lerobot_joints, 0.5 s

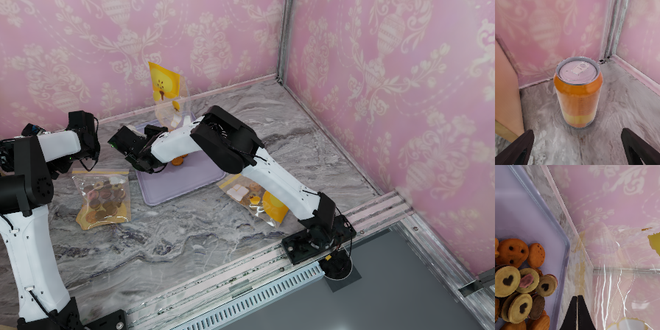R joints 46 143 106 -8 68 -35, 501 -12 97, 85 -46 -27, 13 -31 94, 3. L joints -11 135 98 -22 -66 -56, 527 354 90, 38 86 -35, 91 -41 -2, 85. Camera -200 -9 712, 58 -25 -78, -40 -92 -1
{"right_j1.pos": 45.5, "right_j2.pos": 142.6, "right_j3.pos": 106.4, "right_j4.pos": -7.9, "right_j5.pos": 68.2, "right_j6.pos": -35.2, "right_grip.pos": 3, "left_j1.pos": -11.3, "left_j2.pos": 134.9, "left_j3.pos": 97.8, "left_j4.pos": -22.2, "left_j5.pos": -66.1, "left_j6.pos": -56.0, "left_grip.pos": 89}

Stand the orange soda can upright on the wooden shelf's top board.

{"right_j1.pos": 44.4, "right_j2.pos": 140.1, "right_j3.pos": 105.7, "right_j4.pos": -13.6, "right_j5.pos": 65.0, "right_j6.pos": -31.4, "right_grip.pos": 0, "left_j1.pos": -10.1, "left_j2.pos": 135.5, "left_j3.pos": 97.5, "left_j4.pos": -18.7, "left_j5.pos": -65.2, "left_j6.pos": -53.2, "left_grip.pos": 90}
